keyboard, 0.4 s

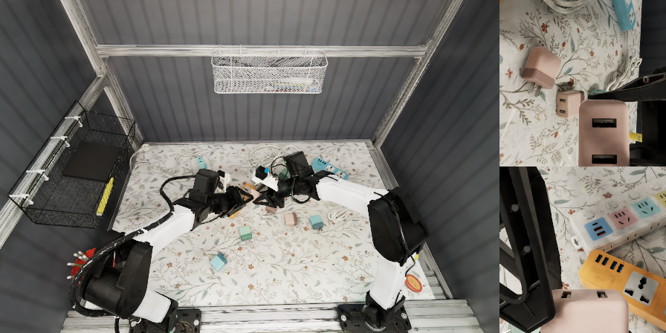R 29 730 465, -84 54 4, 11 10 99, 40. L -11 720 444, 76 53 38, 55 -83 4, 46. Camera 874, 0 77 64, 100 0 0

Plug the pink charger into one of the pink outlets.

R> x40 L> d9 f5 w5
